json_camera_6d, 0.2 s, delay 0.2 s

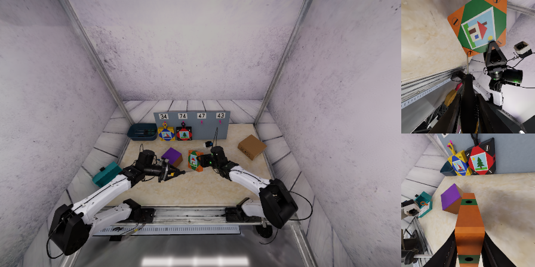R -3 156 837, -66 -6 75, 75 -1 66, 30. L -136 221 737, 90 22 39, 34 -89 -30, 25. Camera 893, 0 -66 -75
{"right": {"position": [-0.003, 0.156, 0.837], "rotation": [0.034, -0.998, -0.047, 0.753, -0.005, 0.658], "gripper": 0.030}, "left": {"position": [-0.136, 0.221, 0.737], "rotation": [-0.282, -0.399, 0.873, 0.344, -0.891, -0.296], "gripper": 0.025}}

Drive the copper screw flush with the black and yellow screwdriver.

{"right": {"position": [-0.003, 0.155, 0.836], "rotation": [0.036, -0.998, -0.049, 0.753, -0.006, 0.658], "gripper": 0.000}, "left": {"position": [-0.133, 0.212, 0.730], "rotation": [-0.267, -0.421, 0.867, 0.332, -0.884, -0.328], "gripper": 0.000}}
